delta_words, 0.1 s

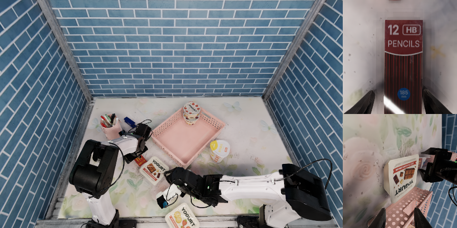R -2 769 292, -57 66 50, -50 -75 42, 38. L -189 858 450, -30 91 30, 74 2 67, 70. Camera 874, 1 77 64, 100 -1 0

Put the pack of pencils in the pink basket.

R close 1 L right 2 up 1 away 6 tipaway 1 cw 1 open 1
